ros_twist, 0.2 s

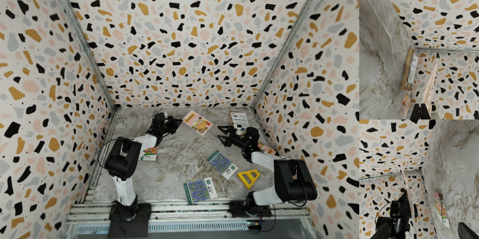R 375 -185 179, 67 70 -22, -20 -12 -97, 72. L 460 44 185, 64 -73 -25, 17 -18 97, 2. Camera -132 77 902, 64 -3 -76, -3 -100 2

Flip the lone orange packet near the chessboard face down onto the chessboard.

right_twist: {linear: {x: -0.017, y: 0.075, z: 0.023}, angular: {x: 0.07, y: -0.13, z: 0.18}}
right_gripper: {position: 0.072}
left_twist: {linear: {x: 0.002, y: -0.002, z: -0.001}, angular: {x: 0.00, y: 0.00, z: 0.00}}
left_gripper: {position: 0.000}
